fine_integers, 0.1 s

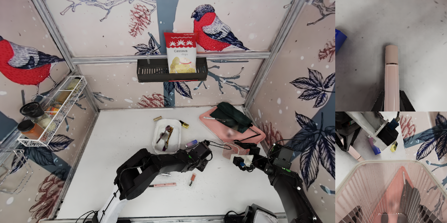R 276 -298 161, 74 51 -44, 59 -17 79, 68. L 301 -147 24, 43 -41 -81, -66 -75 3, 18. Camera -79 30 817, 70 0 -72, -2 -100 -2
27629,-29811,16084,16444,18436,14982,6815,30057,-14741,2446,25969,-9667,8354,1763

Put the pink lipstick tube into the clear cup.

27624,-29792,16098,16427,18439,15000,5032,29071,-14018,8417,25275,-8548,5918,304
